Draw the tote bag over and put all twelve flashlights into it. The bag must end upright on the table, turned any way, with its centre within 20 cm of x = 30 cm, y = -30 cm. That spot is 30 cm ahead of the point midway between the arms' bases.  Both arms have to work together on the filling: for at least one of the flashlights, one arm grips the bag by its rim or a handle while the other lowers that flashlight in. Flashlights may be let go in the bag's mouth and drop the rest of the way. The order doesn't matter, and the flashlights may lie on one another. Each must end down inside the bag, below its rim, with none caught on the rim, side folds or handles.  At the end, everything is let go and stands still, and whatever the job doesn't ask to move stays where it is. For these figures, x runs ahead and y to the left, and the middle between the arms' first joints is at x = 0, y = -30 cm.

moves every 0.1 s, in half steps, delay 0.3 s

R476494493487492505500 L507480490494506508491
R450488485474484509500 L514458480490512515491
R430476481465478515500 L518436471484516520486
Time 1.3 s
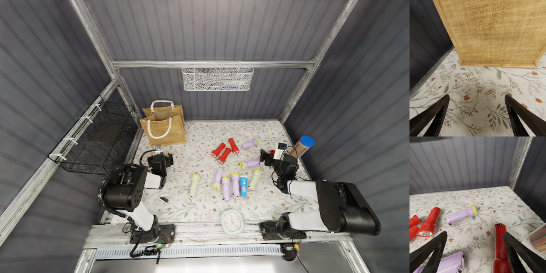C551 R600670361501530595600508496091 L433684363471542586596513526091

R417474479460474519500 L522430469480520525490
R417496469447474519500 L523444467473522528486
R417516459439474518500 L522454469467522530490
R416516453437474517500 L521452470465522529486
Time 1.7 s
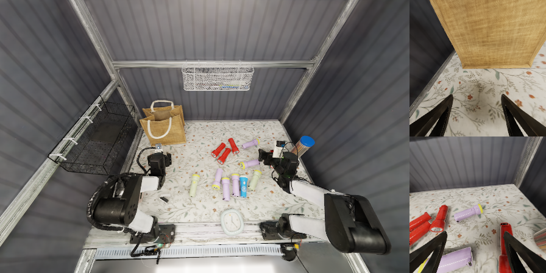C551 R592663360492538592599512503091 L434674360473542586596520520074

R417508452440476517500 L519448469465524529490
R417500452441476515500 L518446471466526532495
R417500452441478515500 L518450471464528534500
R418502450439478511500 L520450475463530535500
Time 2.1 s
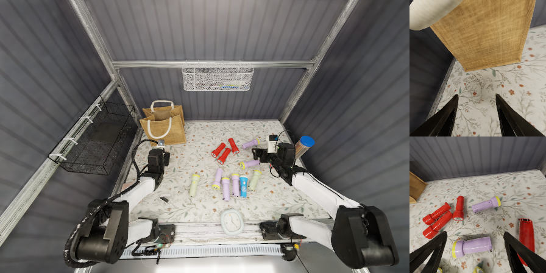C551 R580662357477558578597521513091 L438664357476549584594534507055

R418502446439480511500 L519448479463532535500
R421496445438480508500 L519446487463532535500
R422492444438482508500 L518444491463534535500
R425490443439482507500 L519452501460536533500
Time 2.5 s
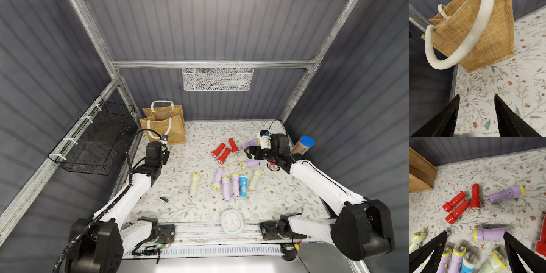C551 R567660354466574558594529518091 L440655355479557579587548489055

R426490441439484504500 L519462508457536531500
R432490440443486502500 L518474513456534528500
R441490444447488499500 L515480510460530523500
R453492445452492498500 L514486505465526519500
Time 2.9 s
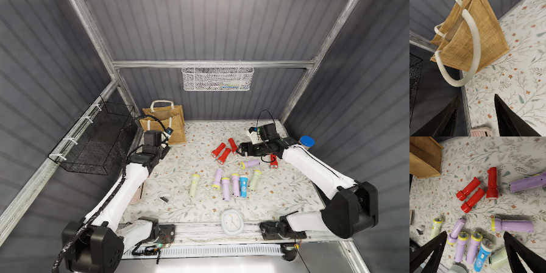C551 R554657351459584535591536519091 L443643358482565574575557468055

R473494455464496499500 L509494497474518513500
R478494458468496500500 L508496496476516510500
R480492462471496499500 L507494500480514508500
R475490470476496500500 L508488506484514506500
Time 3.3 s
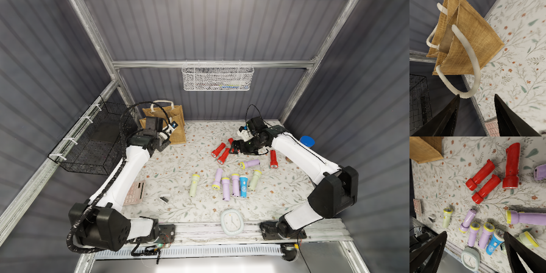C551 R545655347458589516590539517091 L445639362483574565565558451055

R475490470478496500500 L505490506485512504500
R479492471478496500500 L505490503485510504500
R481490472478498500500 L505490506487510505500
R479490474478498500500 L505490506487510505500
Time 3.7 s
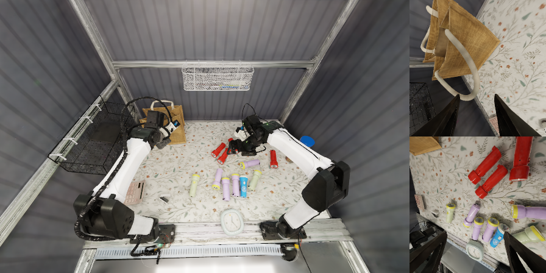C551 R543655345459591507590540515091 L446638363485578560560556442055

R484492474481498499500 L505494503488508504500
R487492476484498501500 L504496498492506501500
R494494477487498501500 L502498494494504501500
R495494479490500500500 L502498494
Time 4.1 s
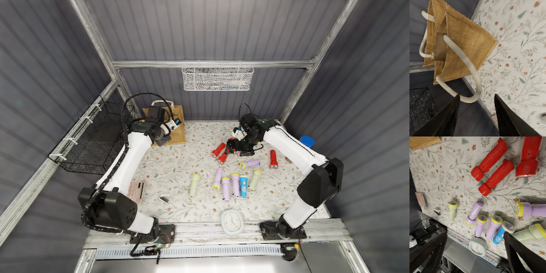C551 R540654344459591502590540514091 L447636365485581557556554437055

R495494482490500500500 L501496498
R494494484492500501500 L501496498
R495496487493498500500 L500494500
R497498491
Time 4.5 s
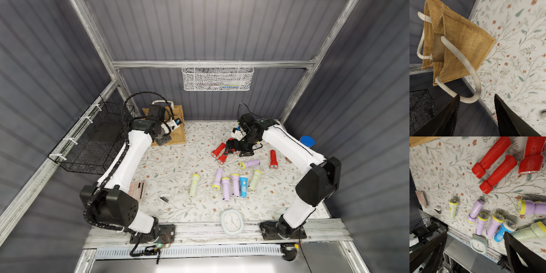C551 R540654343459591500590540513091 L447637364486582555555553435055

R499500494
hold
hold
hold
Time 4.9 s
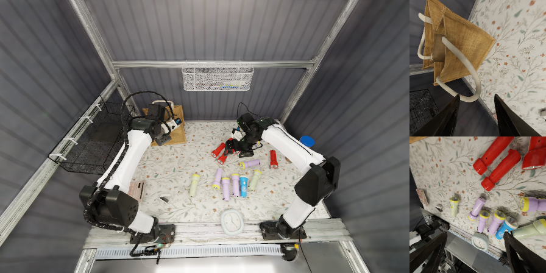C551 R539653342459591496590541513091 L447636364486582555554553435055

hold
hold
hold
R475512490497502498492
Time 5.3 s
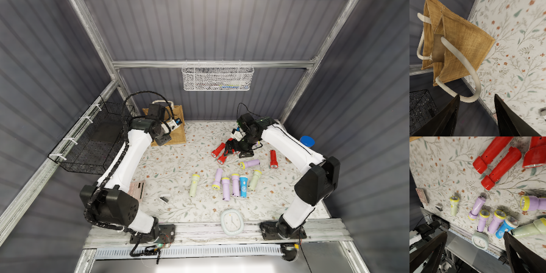C551 R539653341459591496590541513091 L447636364486582555554553435055

R452524478492504494492
R431536469490504490488
R427544471489508488492
R432544479492512487489
R434540483495514487493
R431536486498516486489
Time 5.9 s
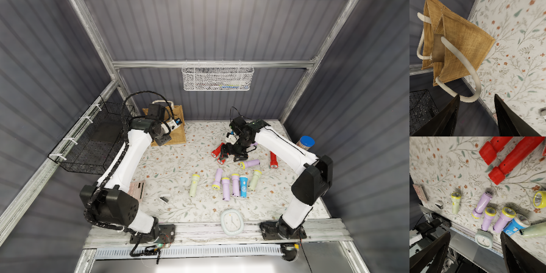C551 R529657335462592489591539511076 L447636364486582555554553435055

R429534487499516484492
R430536485499516484495
R433538485499518484500
R435540484499518484500
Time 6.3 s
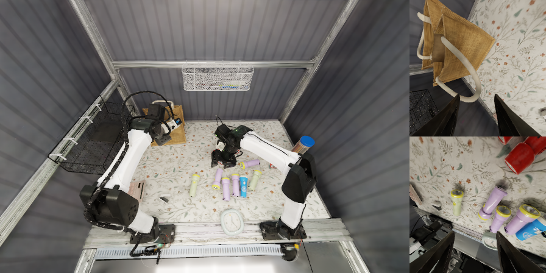C551 R517664329469594484594533507062 L447636364486582555554553435055

R433540485501520484500
R431540484501520484500
R432540482503520485500
R438536484503520485500
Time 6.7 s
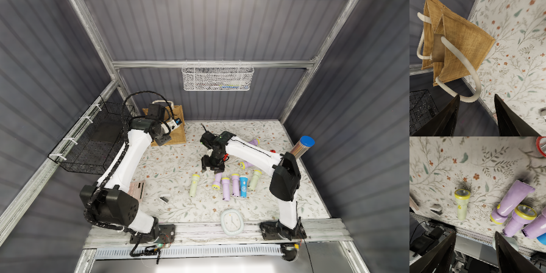C551 R505670324474595482596527501061 L447636364486582555554553435055

R449534489503520485500
R460528494505518486500
R484520499504516488500
R491518499504514488500
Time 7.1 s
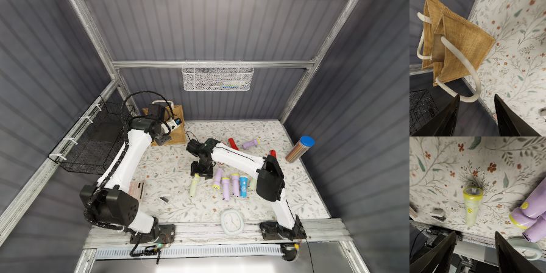C551 R492676319478596483597522495061 L447636364486582555554553435055

R493516500504512488500
R488518499504510488500
R491520496502508490500
R495518497502506490500
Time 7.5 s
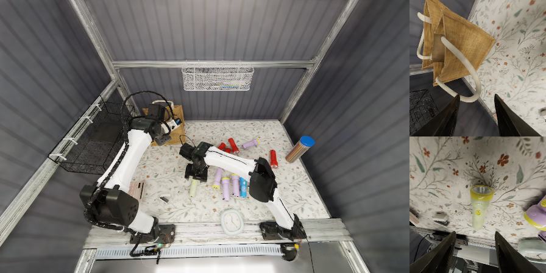C551 R488678318479597484598519489061 L447636364486582555554553435055

R498516499502506490500
R496514502504506491500
R496516499504506491500
R500516500504504491500
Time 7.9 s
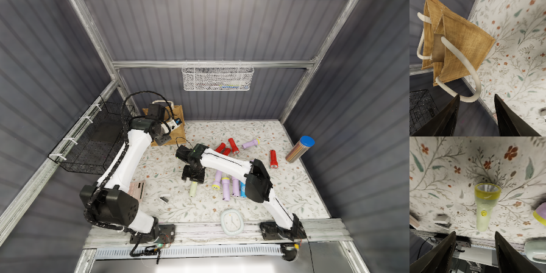C551 R485679317481597484598517487061 L447636364486582555554553435055

R505512503504504491500
R508510506504502491500
R510508507506502492500
R510510507505502493500
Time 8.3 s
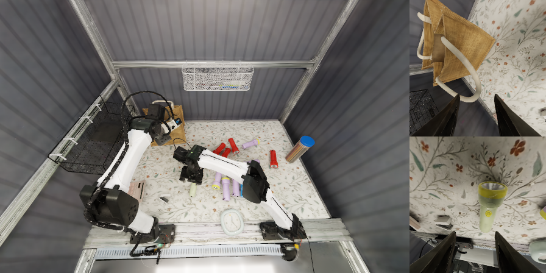C551 R483680316482597484598516485061 L447636364486582555554553435055

R513510506503502492500
R511510505503502492500
R509510501502502494500
R506508502
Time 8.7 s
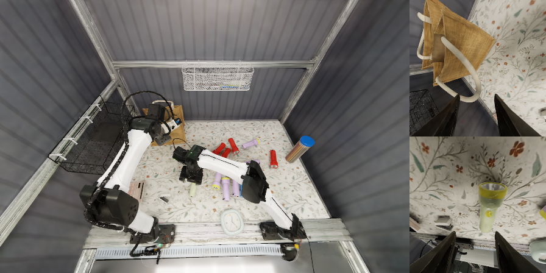C551 R483680316482597486598516485061 L447636364486582555554553435055

hold
hold
hold
hold
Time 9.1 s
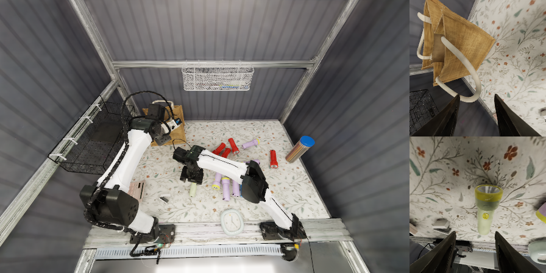C551 R484681317485598487598513484061 L447636364486582555554553435055

R513520499 L499506502
R523536502 L497512505
R519550504 L493520510
R499534516506498512500 L494530513
R477512523511498520500 L494542515
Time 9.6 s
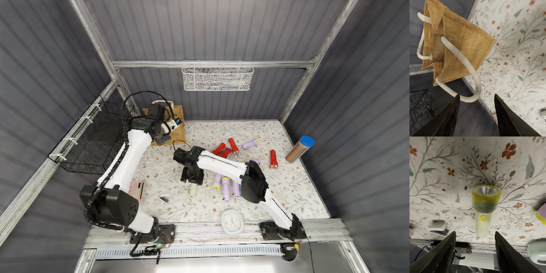C551 R488688315490598484598507484061 L447636365486582555555553435055

R475504526511498520500 L495550518
R472496527509498518500 L496556524
R472500527509498516500 L494558525
R472502527509498516500 L498548520
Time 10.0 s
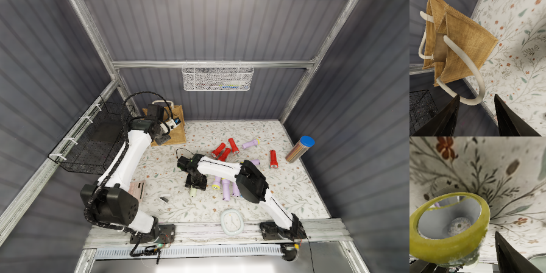C551 R490697313492598483599505484061 L446638367486581556555554436055

R473504525509498516500 L500538514
R473504525509498516460 L501526508498504499460
R473504525509498516460 L502520504498504499460
R476504524507498515460 L503522500496504499464
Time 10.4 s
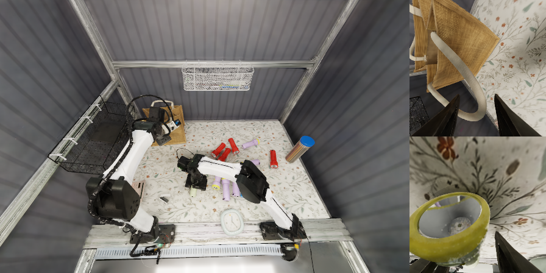C551 R490697313492598483599505484061 L445644370485582556555553436055

R480502522506498512466 L502522497494502501484
R480502522506498512466 L502522497493502500491
R480502522506498512466 L502522494494500498491
R480502522506498512490 L502520494494500498491
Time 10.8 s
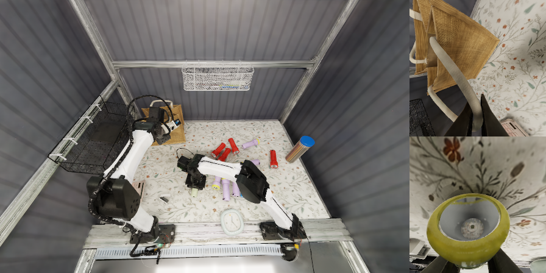C551 R490697314491598483599507484034 L445644371486581557554554436010

R480472525510496514490 L502520494494500498491
R482444526511494515490 L502518490491500499491
R483414527516494516490 L502518490491500499491
R486416524512496514490 L502516490491500499491
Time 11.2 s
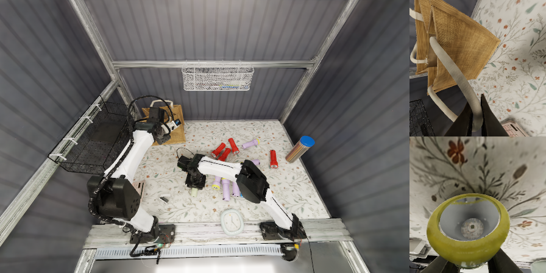C551 R489697314489598484598508485034 L444644372486580558554555437010

R487380530521490519490 L490492493493504500491
R489352534527484524490 L476466496493508500491
R494336537533482526490 L470460484494512498491
R495362531527486521490 L475468483496510499491
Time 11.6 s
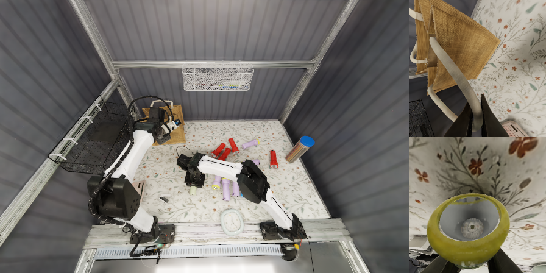C551 R486694317485598488598513488034 L444644372486580558554555436010

R498372530528486519490 L480468469502512501491
R502400526522488513490 L482468466502510501491
R503392527526486516490 L481468440502512501491
R500372532532484520490 L480470420503514502491
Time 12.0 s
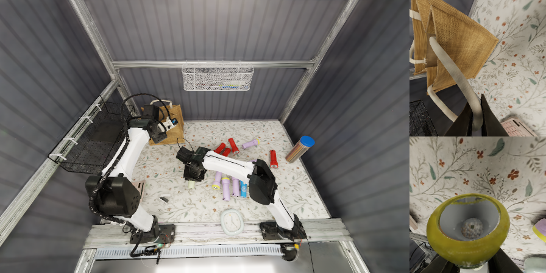C551 R485678321476597499597524498034 L441643371490583555552552432010

R499352536538484526490 L481472404505514503491
R500340539541484529490 L483470403505514503491
R497340542543484530490 L488472409505514503491
R496348544545484529490 L493470412509514504491
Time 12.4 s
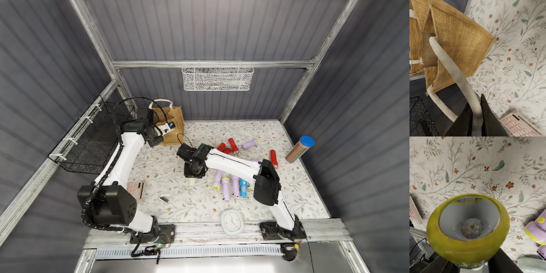C551 R485670324473596507596527508034 L439642361495584554548550428010

R496352544548486529490 L503468415511516505491
R496350544550486530490 L511462415512516504491
R498348545550486530490 L522456423515518503491
R502352546551488528490 L527456426518518503491
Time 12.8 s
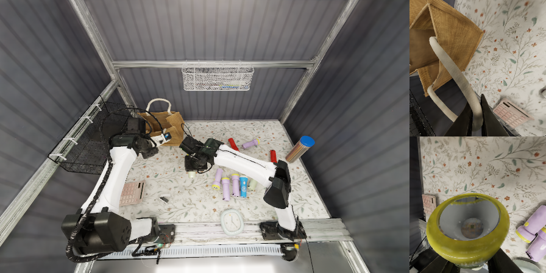C551 R485655329462590520592533521034 L437644345498586551544547423010

R505358545552488527490 L538460429518516503491
R506362543553486525490 L544462430516516501491
R505362542554484521490 L553462437516514501491
R505360542555484519490 L556466441513510502491
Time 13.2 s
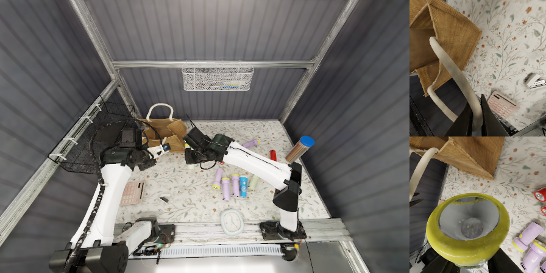C551 R485640334452580535586537534034 L440643332501586551539547421010

R501366540553482515490 L559470446513506502491
R501364537551482514490 L557470450513500502491
R496368534548480512490 L555474453514494500491
R492370533546478510490 L554474457514492498491
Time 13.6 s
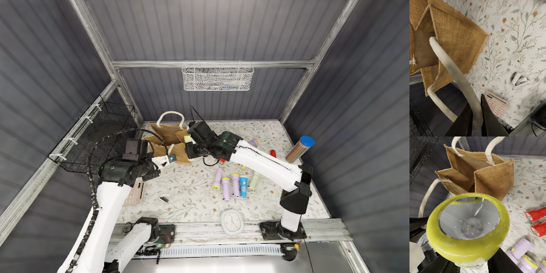C551 R485631340446571545582531549034 L451642322507585552529548417010

R482394529540476506490 L550478457514488498491
R475424526534474500490 L544482458514486498491
R477456518523480499490 L521482473515484496491
R470490511515476493490 L499488480515482496491
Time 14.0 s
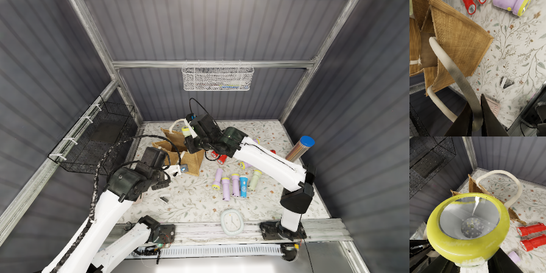C551 R484619344441562551576521562034 L464642313509586551523548415010

R468498507512474494490 L487490484515484496491
R464494506511474495490 L486496478514486498491
R477482501509480501490 L484492484511488498491
R482478497509484504490 L482496490508490499491
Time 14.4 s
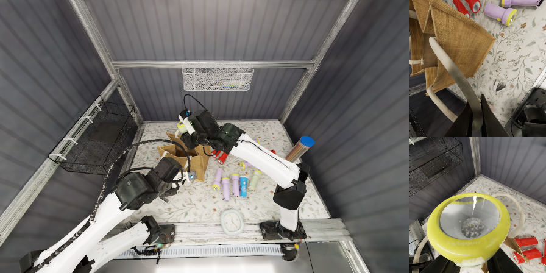C551 R479620347440562550570511570034 L469643308508585553524549416010

R486474495509486508490 L483496493507490497491
R485476497509488508490 L483500493507492497491
R482480497508490510490 L484500491507492497491
R481474499508490513490 L484502491507492497491
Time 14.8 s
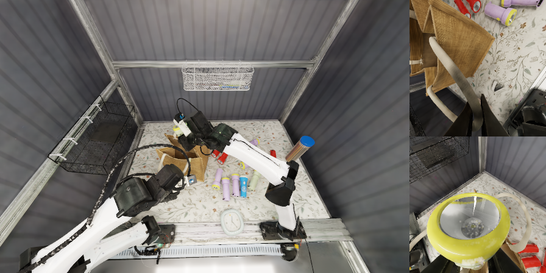C551 R476624348439564547565507576034 L469644306508583555526551418010

R481474499508490513490 L482502490504492498491
R480474498508490513490 L481504489503492500491
R481470499508492513490 L482504487503494500491
R484466499507492515490 L484504489501494498491
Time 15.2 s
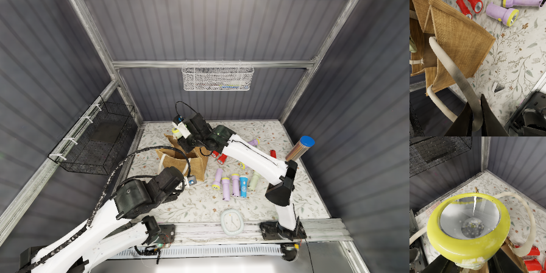C551 R475628348438565545563506578034 L469645305508582557526553420010

R486462500507494515490 L481502489500494500491
R487462498505494513490 L482502490500494500491
R490458498505496513490 L482500490
R490458498505496513490 L482500490
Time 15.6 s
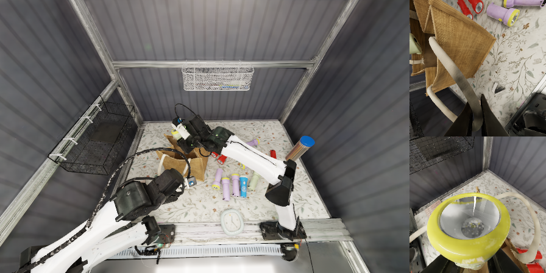C551 R474630348438564544561505579034 L469645305509581558527554420010

R490458498506496512490 L484500491
R491460499506496512490 L486502492
R494464498505498511490 L489502495
R498466499504498508490 L491502496
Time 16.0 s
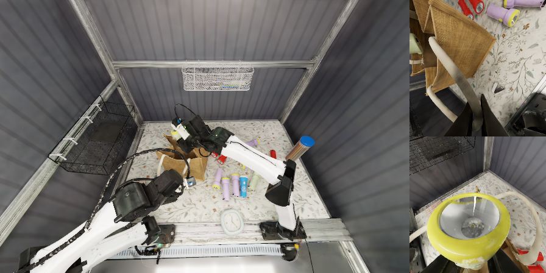C551 R473629348436563544560506579034 L468645304509581558528554421010

R501472498504500505490 L492504497
R501474498 L492504497
R504482498 L492504497
R506490499 L494504498
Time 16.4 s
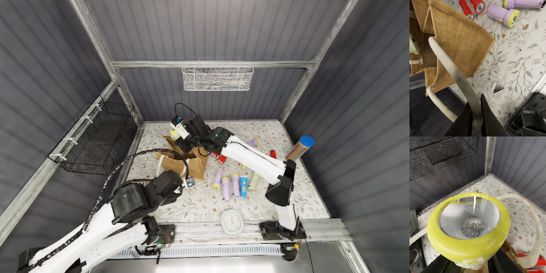C551 R472627348434561544559507580034 L468645304509581558529554421010

R506496499 L494502498
R506498499 L496502499
R506498499 L497502498
R506498499
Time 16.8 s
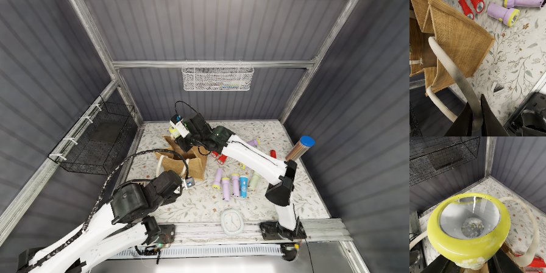C551 R472625348433560544559507580034 L468645304509581558529554421010

R504502498
R502504497
R501506498
R502508501 L503500502
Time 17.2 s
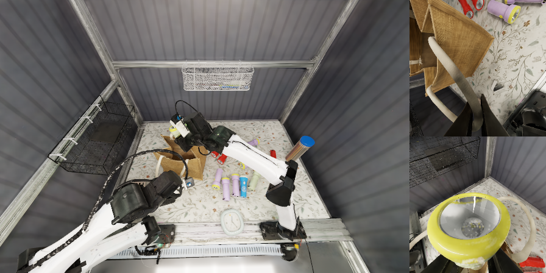C551 R472624348433559545559507580034 L467645303507581558529554421010

R500506500 L503500502
R500504500 L503500502
R500504500 L503500502
R499504502 L503500502
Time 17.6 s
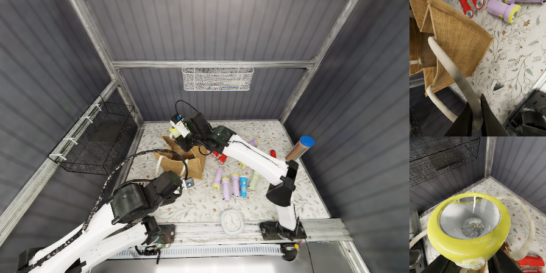C551 R472624348433560544559507580034 L467645303507581558529554421010

L503500502
R501504513 L505500513
R504504522 L507498525
R502502526 L508498527
R501508530 L510498524
R497518529 L510498521
R493536524495496497490 L510498521500504497491
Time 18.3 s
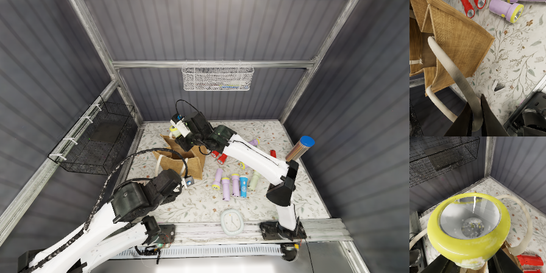C551 R474622349433559546560506580034 L466645306506581558530554422010

R490544525495496494490 L511498520
R490544522495496494490 L510498517
R490540522495498494490 L510498517
R489538516493498495490 L509498511
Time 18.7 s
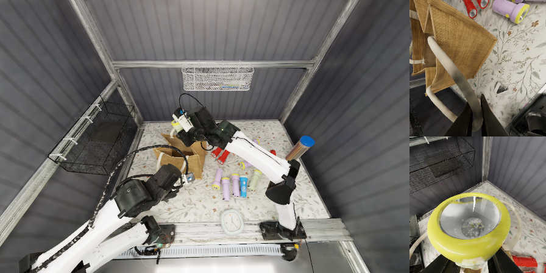C551 R475619352432557547560506580034 L467645309506581558530554422010

R489534512495498497490 L510498507
R490536510495498497490 L509498504
R489536509495498497490 L509498504
R489536509493498495490 L509498504
